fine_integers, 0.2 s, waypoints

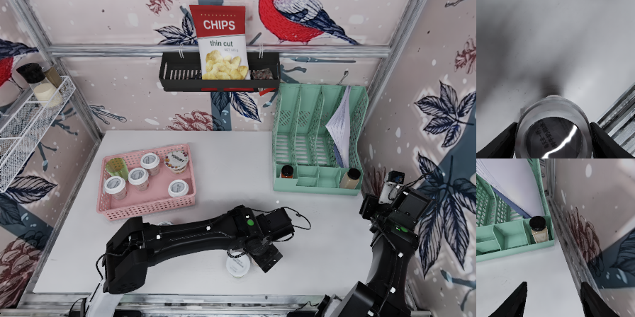R 301 -478 187, 77 -24 -59, -30 -95 -1, 54. L 182 -134 96, 17 -20 -96, -78 -63 -1, 73. Camera -110 -65 877, 64 0 -77, 1 -100 0
30096,-47819,18652,26548,-4135,13515,5397,18155,-13412,9639,27146,-13036,3724,7273

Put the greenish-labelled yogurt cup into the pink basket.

30179,-47740,18628,26534,-4140,13520,5512,19142,-11406,17639,28045,-10983,4599,6798
